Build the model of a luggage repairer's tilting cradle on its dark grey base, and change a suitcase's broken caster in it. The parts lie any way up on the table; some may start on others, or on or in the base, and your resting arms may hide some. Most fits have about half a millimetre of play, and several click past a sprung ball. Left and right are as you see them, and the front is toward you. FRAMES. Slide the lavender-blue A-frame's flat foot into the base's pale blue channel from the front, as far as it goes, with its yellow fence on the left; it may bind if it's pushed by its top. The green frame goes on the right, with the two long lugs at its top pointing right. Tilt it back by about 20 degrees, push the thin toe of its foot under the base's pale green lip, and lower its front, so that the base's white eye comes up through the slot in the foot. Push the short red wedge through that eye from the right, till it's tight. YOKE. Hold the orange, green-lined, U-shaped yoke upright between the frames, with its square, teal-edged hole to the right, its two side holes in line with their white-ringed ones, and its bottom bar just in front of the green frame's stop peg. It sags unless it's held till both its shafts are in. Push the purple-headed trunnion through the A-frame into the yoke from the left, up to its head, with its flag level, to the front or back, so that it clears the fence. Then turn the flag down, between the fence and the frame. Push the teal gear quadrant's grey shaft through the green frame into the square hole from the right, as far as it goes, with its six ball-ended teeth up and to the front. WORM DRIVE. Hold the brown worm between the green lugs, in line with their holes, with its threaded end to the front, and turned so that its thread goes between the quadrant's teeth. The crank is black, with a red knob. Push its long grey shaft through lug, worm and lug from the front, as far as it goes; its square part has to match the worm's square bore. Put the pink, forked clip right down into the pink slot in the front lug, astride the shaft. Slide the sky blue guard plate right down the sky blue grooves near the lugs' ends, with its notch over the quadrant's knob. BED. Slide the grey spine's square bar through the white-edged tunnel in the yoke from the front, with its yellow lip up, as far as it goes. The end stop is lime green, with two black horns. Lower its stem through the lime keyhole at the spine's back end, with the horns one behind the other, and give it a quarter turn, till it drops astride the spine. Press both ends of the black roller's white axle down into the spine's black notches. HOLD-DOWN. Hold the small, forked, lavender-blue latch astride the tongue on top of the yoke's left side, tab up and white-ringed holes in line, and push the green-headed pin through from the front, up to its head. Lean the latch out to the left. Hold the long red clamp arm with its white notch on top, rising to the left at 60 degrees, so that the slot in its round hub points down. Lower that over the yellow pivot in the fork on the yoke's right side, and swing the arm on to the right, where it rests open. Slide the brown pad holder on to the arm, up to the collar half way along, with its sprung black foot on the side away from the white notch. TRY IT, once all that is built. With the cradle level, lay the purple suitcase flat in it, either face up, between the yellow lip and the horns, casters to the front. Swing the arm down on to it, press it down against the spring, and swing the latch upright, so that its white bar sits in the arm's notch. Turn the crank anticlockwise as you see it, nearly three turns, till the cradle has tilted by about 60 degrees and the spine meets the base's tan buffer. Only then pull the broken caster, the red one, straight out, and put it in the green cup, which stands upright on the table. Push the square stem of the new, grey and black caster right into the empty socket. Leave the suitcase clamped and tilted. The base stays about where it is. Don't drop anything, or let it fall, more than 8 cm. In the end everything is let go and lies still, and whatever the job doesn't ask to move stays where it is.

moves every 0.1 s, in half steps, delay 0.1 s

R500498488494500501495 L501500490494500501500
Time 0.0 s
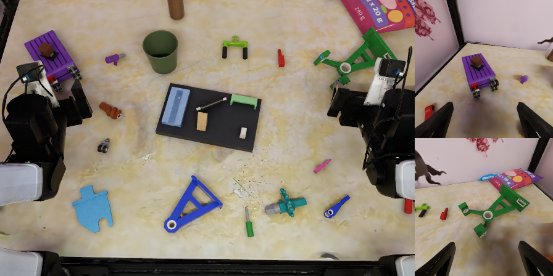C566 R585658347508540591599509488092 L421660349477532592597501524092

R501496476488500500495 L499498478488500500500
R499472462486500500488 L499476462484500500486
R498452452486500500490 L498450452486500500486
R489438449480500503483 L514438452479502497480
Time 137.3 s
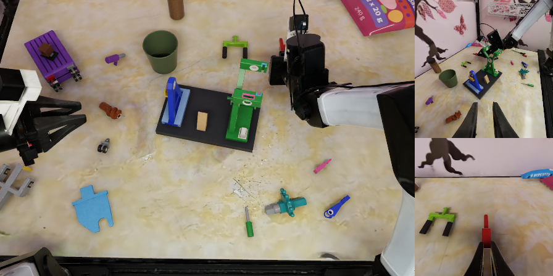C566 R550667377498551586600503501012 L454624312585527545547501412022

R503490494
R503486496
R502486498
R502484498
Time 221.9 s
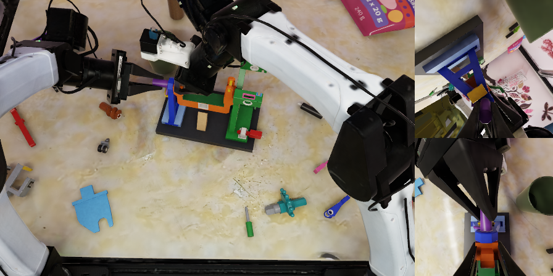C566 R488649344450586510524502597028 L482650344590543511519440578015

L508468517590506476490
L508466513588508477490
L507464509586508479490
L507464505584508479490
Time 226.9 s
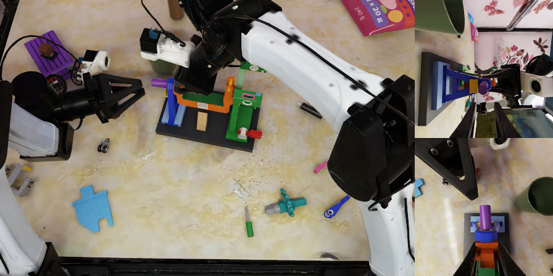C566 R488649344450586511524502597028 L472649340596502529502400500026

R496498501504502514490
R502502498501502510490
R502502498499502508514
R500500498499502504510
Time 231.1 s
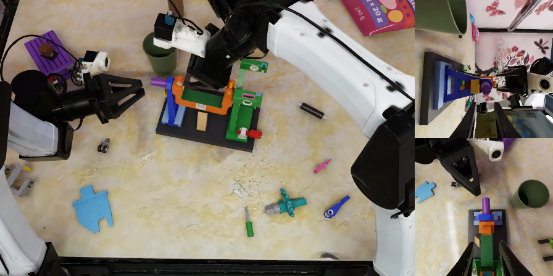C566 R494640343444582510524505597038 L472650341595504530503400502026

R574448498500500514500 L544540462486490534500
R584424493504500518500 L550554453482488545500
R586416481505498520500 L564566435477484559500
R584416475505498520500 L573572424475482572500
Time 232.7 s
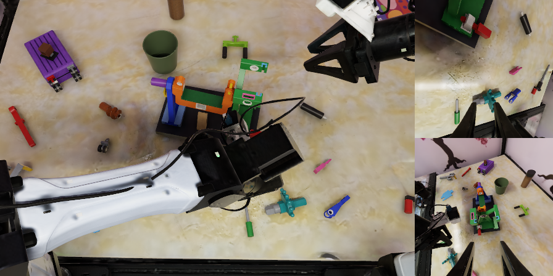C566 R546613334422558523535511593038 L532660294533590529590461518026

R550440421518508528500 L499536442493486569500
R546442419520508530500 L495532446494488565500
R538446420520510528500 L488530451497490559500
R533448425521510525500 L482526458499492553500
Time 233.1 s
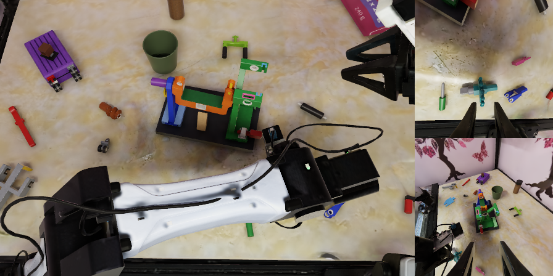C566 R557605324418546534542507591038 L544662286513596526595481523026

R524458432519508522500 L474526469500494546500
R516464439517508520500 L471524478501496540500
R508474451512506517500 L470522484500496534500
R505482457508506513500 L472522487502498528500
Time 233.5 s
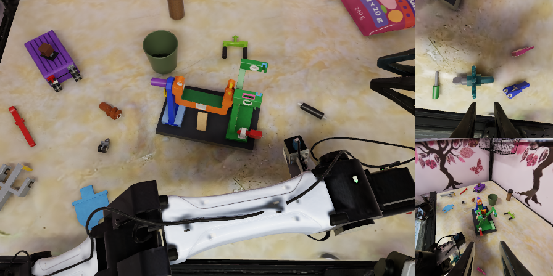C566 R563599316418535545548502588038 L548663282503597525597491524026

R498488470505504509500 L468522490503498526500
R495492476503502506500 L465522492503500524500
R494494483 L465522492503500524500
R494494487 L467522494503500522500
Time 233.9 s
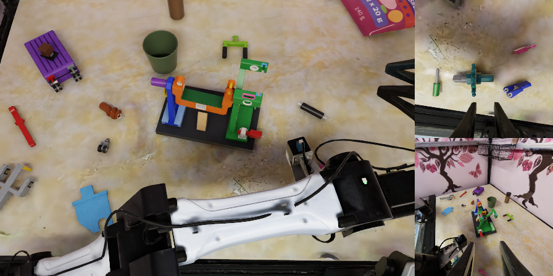C566 R564598313418531548550500586038 L549663281501597525597493525026

R496494486 L469522496503500522500
R496494486 L469522496503500522500
R496494488 L471520496502500518500
R495498491 L475512495502500514500
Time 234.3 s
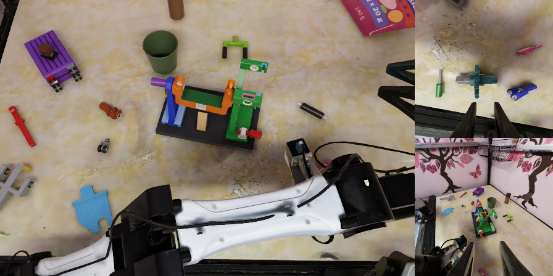C566 R564598313418530548550500586038 L547665281496597525597497525026

R497500494 L484502498501500508500
L490500499
L494500501
hold
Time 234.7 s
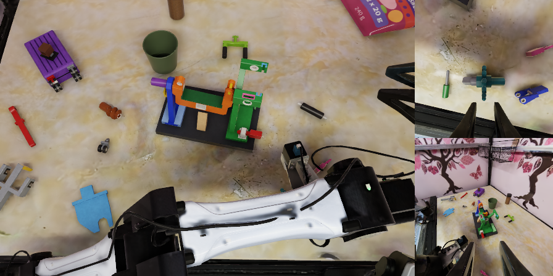C566 R563597311417529548550501586038 L544666281491596526597502525026

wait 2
L503508506500498498500
L504514512
L504518512
L505520511
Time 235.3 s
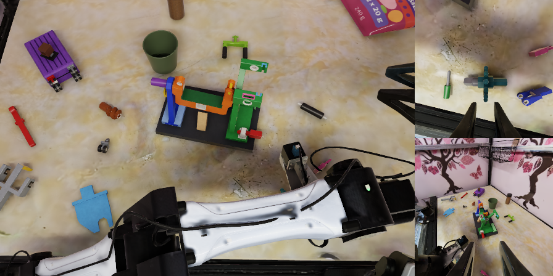C566 R563597311417529548550501587038 L544667280490596526597503525026

L506520513
L506516515501500494500
L508512515501500492500
L508508515501500492500
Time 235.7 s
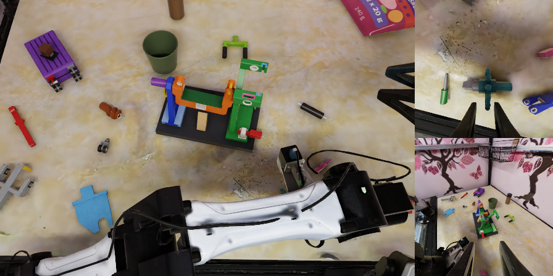C566 R563598311417529548550501587038 L543672281489596526597505525026

L512500515503500490500
L512496515503500490500
L510496515501500492500
L508494515501500492500
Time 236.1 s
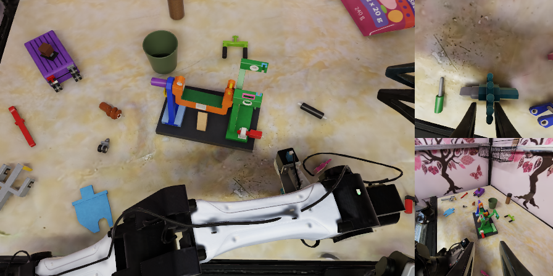C566 R563598311417529548550501586038 L543676281488596526597505526026

L506492515501500492500
L505490511501500494500
L507484511501500492500
L509480511501500492500
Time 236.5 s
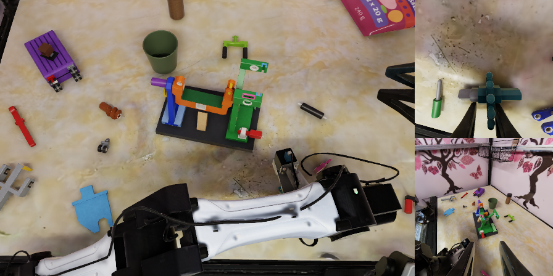C566 R563598311417529548550501586038 L542677282488596525596505526026

L509480511501500492500
L507480511501500492500
L507482509501502492500
L507482507501502494500
L506484501
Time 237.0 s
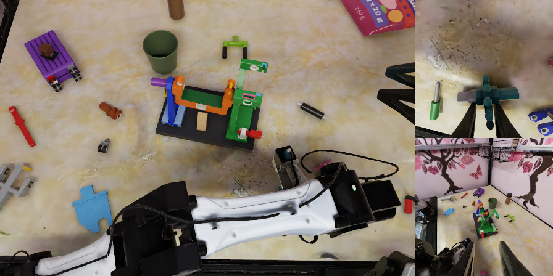C566 R563598311417529548550501586038 L543677283490596526596503527026

L504488498
L504494498
L504494498
L504494498
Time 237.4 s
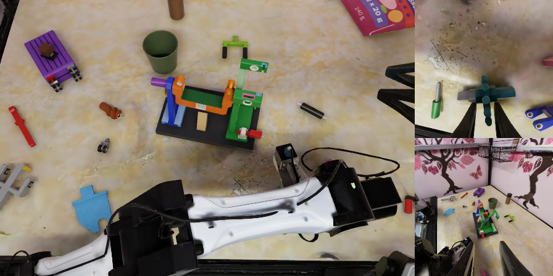C566 R563598311417529548550501586038 L543676284491596526597502526026

L504496498
L502496498
hold
hold
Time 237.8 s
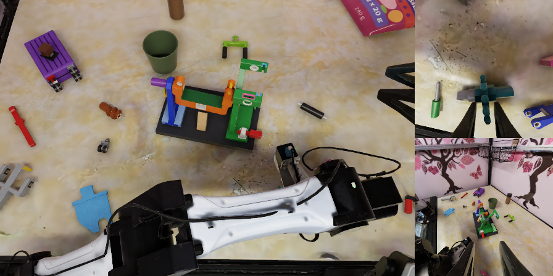C566 R563598311417529548550501586038 L543675284491596526597502526026

hold
L500500498500500500474
L500500498500500500474
L500500500500500500491
L500500500500500500493
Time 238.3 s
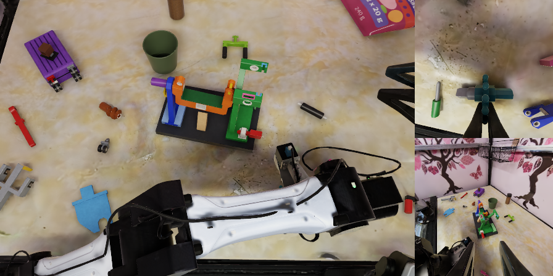C566 R563597311417529548550501586038 L543675284491596526597502526008

L500500500500500500493
L500500500500500500493
L492480497499500504493
L483460496499500506493
L492444497498500502493
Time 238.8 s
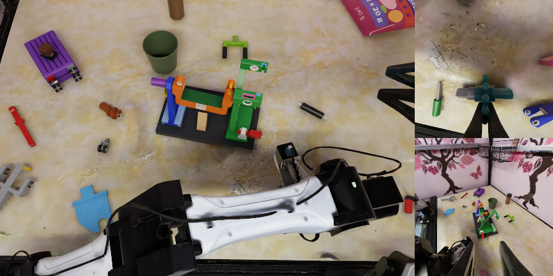C566 R563597311417529548550501586038 L543673284491596526597502526008

L498440498498500500493
L498460498
L494484497
L483514494497500510493
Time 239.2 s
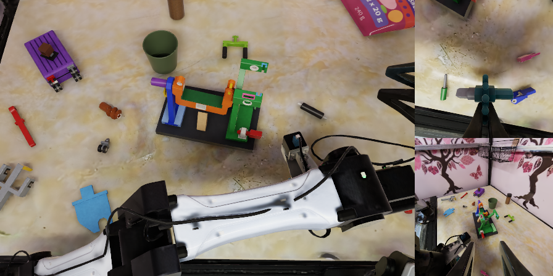C566 R563597311417529548550501586038 L546663284496596527597497526008

L485518496497500510493
L492518497497500508493
L492518499499500506493
L496518499
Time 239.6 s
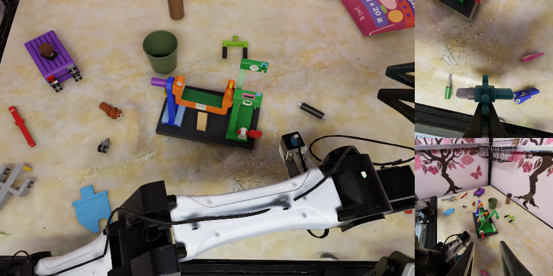C566 R563597311417529548550501586038 L544663283493596527597500526008

L498518498
L498516498
L500514500
L500514500
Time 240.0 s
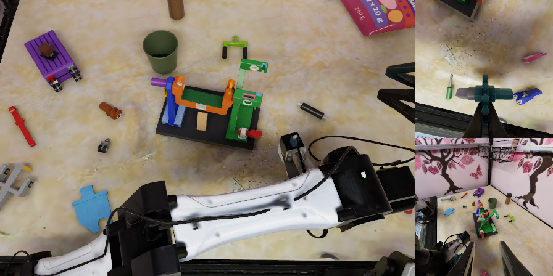C566 R563597311417529548550501586038 L543663283492596526597501526008

L502510502
L502510500
L500508500
L500506500
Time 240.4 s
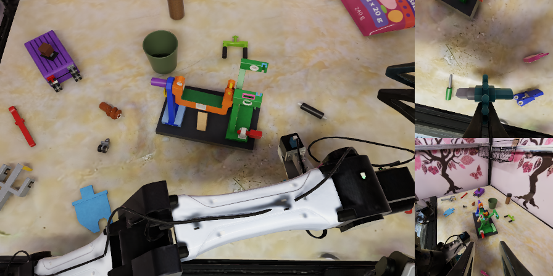C566 R563597311417529548550501586038 L543664283492596526597501526008

hold
hold
hold
hold
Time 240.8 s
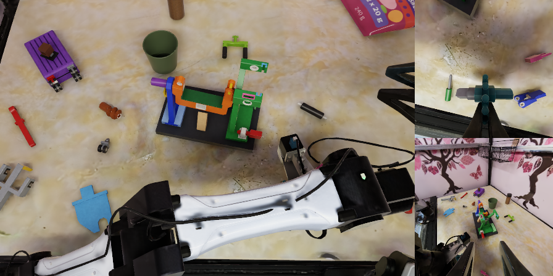C566 R563597311417529548550501586038 L543665283492596526597501526008

hold
L509482505499502494493
L515466510500506488493
L522434517503508475493
L527406525504510467493
L528364533506510455493
L527328537509510446493
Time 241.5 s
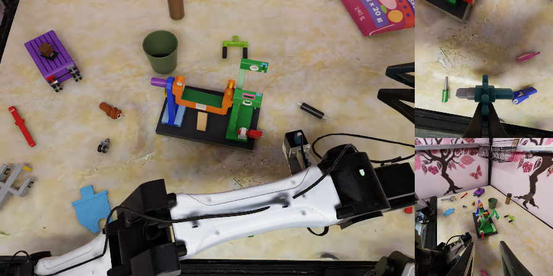C566 R563597311417529548550501586038 L546661285498596527598496522008

L523308537513512442493
L519306536515514442493
L515310536519518443493
L511312539523522443493
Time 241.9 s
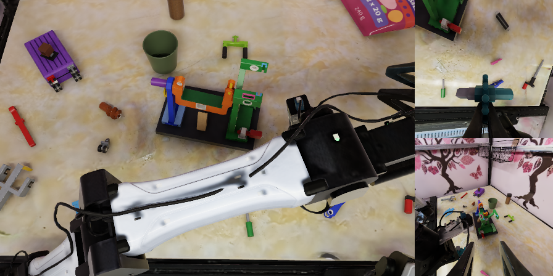C566 R563597311417529548550501586038 L548639291520593532595474516008

L506320560531532444493
L500330579540538447493
L491364606549546455493
L496390624555550461493
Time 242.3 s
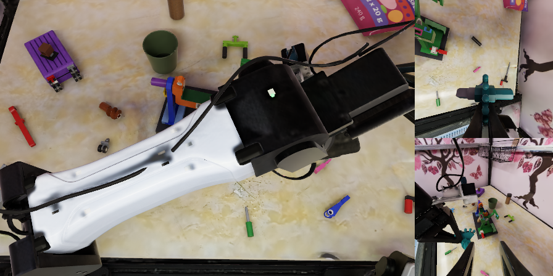C566 R563597311417529548550501586038 L546619301542582539589454500008

L486418627565552471493
L478428624573552474493
L462428612580550480493
L451414605588550481493
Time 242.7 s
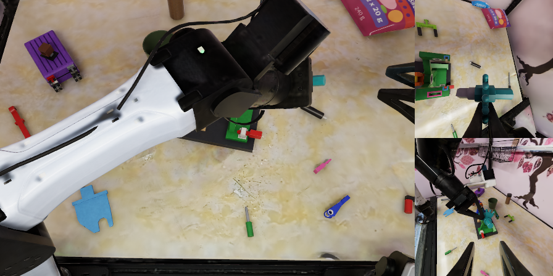C566 R563597311417529548550501586038 L538620322552572546585455474008

L440404596595546484493
L429404588599542487493
L424398568597536489493
L426388552595532490493
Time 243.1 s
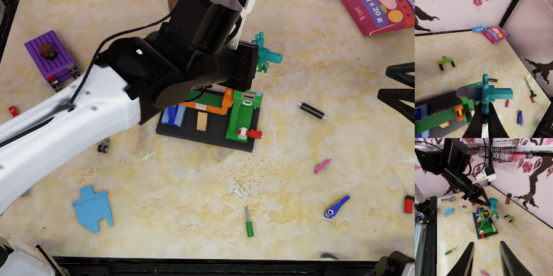C566 R563597311417529548550501586038 L522623338558558557580471448008

L440374532589526489493
L448368519583522485493
L463378507567516485493
L470396500553512485493
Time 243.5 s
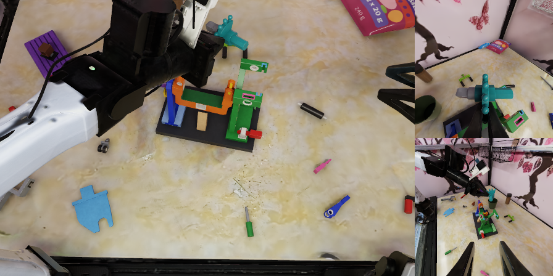C566 R563597311417529548550501586038 L509620345562542567576491435008

R500514516512494486500 L487410496541510487493
R498526531524490471500 L497420494530510486493
R493546553543484454500 L503422494526508485493
R484558567555480441500 L503426494522508485493
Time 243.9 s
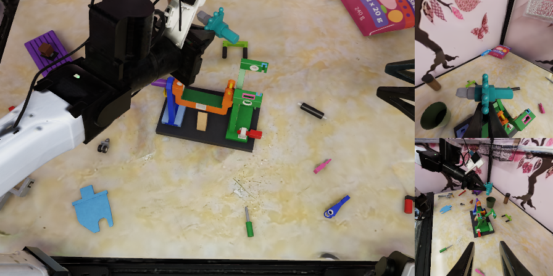C566 R563599314418532548548492587038 L506617345563535569574498433008

R475566584570478433500 L501428494522506485493
R469568601579478427500 L501428494520506485493
R457554608590482430500 L501434494518506486493
R450538613596484433500 L502450498515504488493
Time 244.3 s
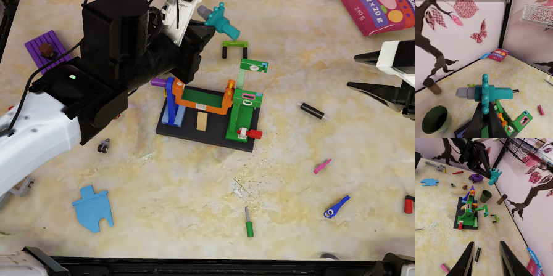C566 R556608323422541548527453584038 L506612345565530570573499432008

R437514609605488440500 L504474499509502493493
R427492606610492446500 L504492501
R415470590615498455500
R405450575616500463500 L500506502
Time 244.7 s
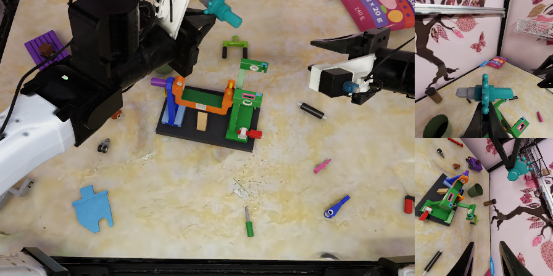C566 R543613335428539557499417555038 L506606345568523570572500431008

R406436550610504476500 L500508500
R411426532603508487500 L500508500
R427430511588510495500 L500508500
R439432498575510502500 L500508500
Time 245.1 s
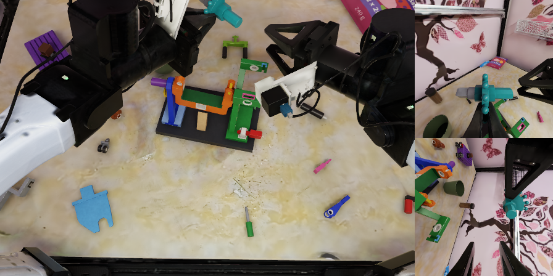C566 R526610339428519567484402511038 L506606345568523570572500431008

R457448491555508505500 L500506500
R466466488539506505500 L500506500
R483478492525506505500 L500506500
R494486497517506504500 L500506500
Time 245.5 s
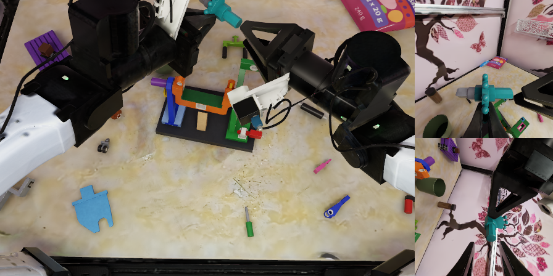C566 R517605336427503569485402487038 L506606345568523570572500431008

R502490500512506502500 L500504500
R502496500508504503500 L500504502
R500500498506504503500
R500502498504504501500
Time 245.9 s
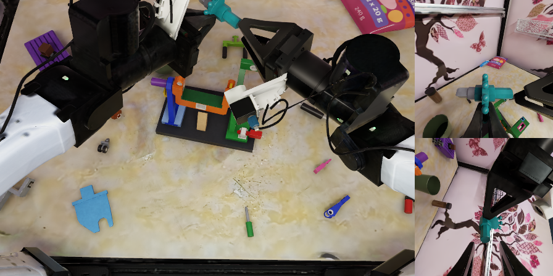C566 R517604336428499569485403483038 L506607345567523570572500431008

hold
hold
hold
hold
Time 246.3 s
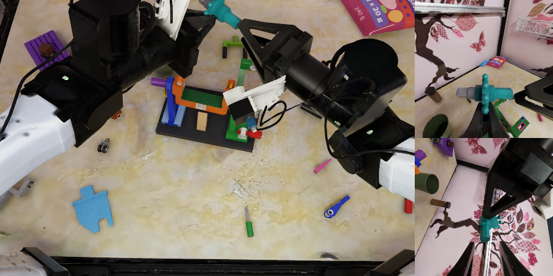C566 R517604336429498571485403482038 L506607345567523570572500431008

hold
hold
R493502511
R486504520
R483502526
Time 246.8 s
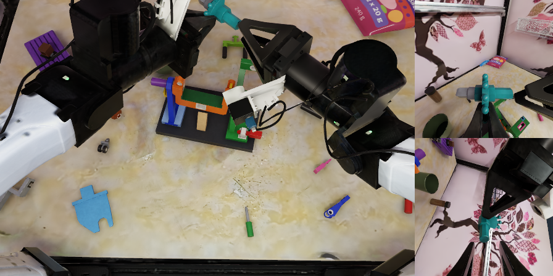C566 R516605337429498571485403482038 L506607345567524570572500431008

R484488520
R486468516508500503500
R486462514511500505500
R482462516509498505500 L502496498
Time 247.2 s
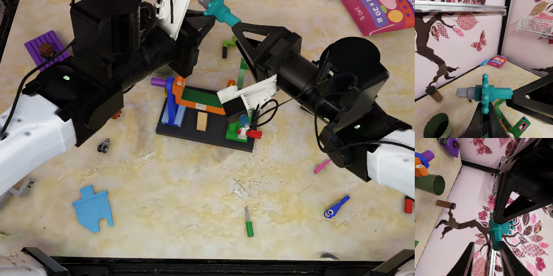C566 R514609340429502571483403485038 L506607345566524571573500432008

R482464518509498505500 L503496496
R482464516509498505500 L505496495
R484464514509498505500 L509496491500506498493
R487464510507498505500 L513496488500508498493
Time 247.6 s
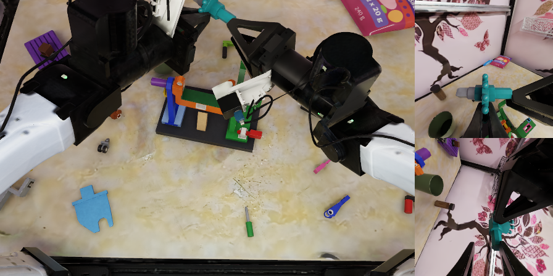C566 R513609342429501571483403485038 L504607347564524573575501434008

R491464507506500503500 L514496486500510498493
R491464507506500503500 L516496486500510498493
R491464507506500503500 L516496486500510498493
R491464507507498505500 L516498486500510498493
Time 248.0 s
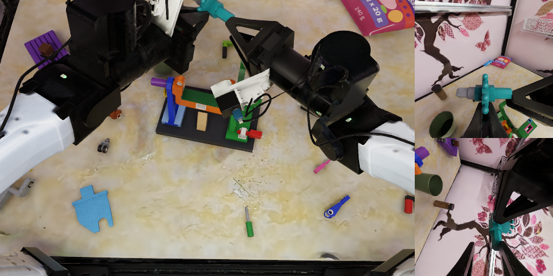C566 R512609342429501571483403485038 L503607347564524574576501435008

R491466505506498503500 L516500486498510500493
R491466505506498503500 L516500486498510500493
R491468505506498503500 L516500486498510500493
R491468505506498503500 L516502486498510500493
R502470498504498503504 L514502486498510500493
